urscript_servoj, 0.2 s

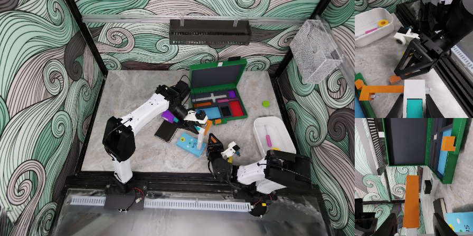R joints 74 84 9 63 64 100, 215 -93 133, 98 18 -8, -8 -2 -100, 48. L joints -37 105 94 -69 51 76, 219 -24 212, -38 -69 -62, -88 47 1, 24. Camera -159 45 956, 50 3 -86, 3 -100 -1
servoj([1.2946, 1.4743, 0.1655, 1.1046, 1.1121, 1.7482]) # right
rq_move(121) # right
servoj([-0.6384, 1.8342, 1.6426, -1.2000, 0.8971, 1.3262]) # left
rq_move(188) # left

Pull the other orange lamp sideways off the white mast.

servoj([1.2594, 1.5260, 0.1748, 1.2037, 1.0524, 1.7162]) # right
rq_move(120) # right
rq_move(225) # left
